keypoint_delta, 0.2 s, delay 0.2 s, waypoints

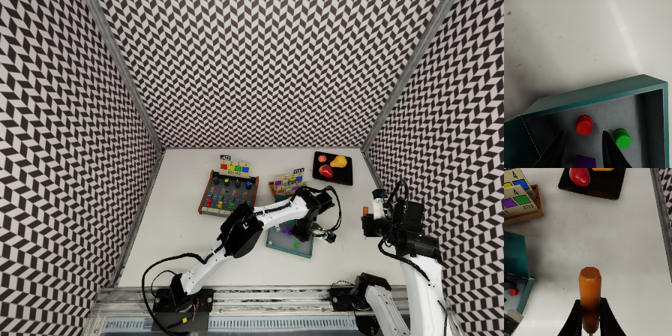R 401 694 341, 0 76 66, 100 0 1, 15. L 207 842 341, 14 99 -9, -49 -1 -87, 34. Camera 879, 0 77 64, 100 0 0

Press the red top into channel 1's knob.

R499501499517499501487499501 L501510499504500505499500497
